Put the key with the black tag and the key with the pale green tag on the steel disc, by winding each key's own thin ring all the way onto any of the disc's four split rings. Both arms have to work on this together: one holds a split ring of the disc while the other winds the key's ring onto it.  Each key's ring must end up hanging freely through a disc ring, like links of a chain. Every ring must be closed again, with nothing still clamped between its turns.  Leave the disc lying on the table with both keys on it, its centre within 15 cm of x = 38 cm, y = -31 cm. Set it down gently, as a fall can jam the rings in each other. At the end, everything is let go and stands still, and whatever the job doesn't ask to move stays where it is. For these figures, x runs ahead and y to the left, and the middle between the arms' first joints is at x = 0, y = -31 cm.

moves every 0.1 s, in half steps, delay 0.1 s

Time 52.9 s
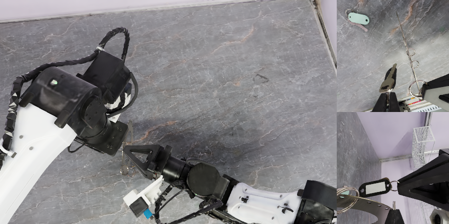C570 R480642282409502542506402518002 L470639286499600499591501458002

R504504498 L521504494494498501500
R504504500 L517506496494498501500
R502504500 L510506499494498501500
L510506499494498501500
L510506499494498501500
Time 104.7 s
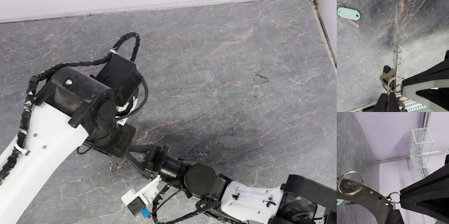C570 R478643282409499541508402516002 L473640283498600495591499459002

R506512499492502499499 L494494503517500496500
R504510498492502499499 L491490505521500494500
R502504500492502503499 L491482507525498494500
R502502500492502503499 L493480509527498493500
R504504500490502503499 L491482509527498495500
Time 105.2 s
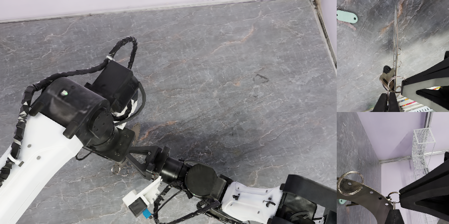C570 R478644281409500541507402517002 L473641283502600500591498458002

R504504502492504501499 L493482509527498495500
R504504502492504501499 L493482511527498495500
R504504502 L493482511522498496500
R504502502 L495480514518498498500
R504502504 L494480516516498500500
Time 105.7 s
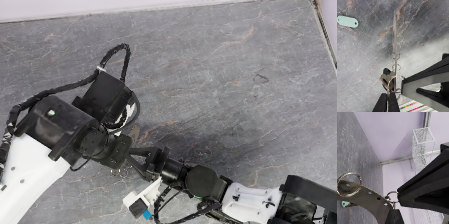C570 R478644281409500540509403521002 L473641282507600507591497458002

R502502504 L494482516514498499500
R502504502 L492482515514498501500
R502504502 L493484513512498501500
R502506502 L493486511512498501500
R500510500 L493490511508498501500
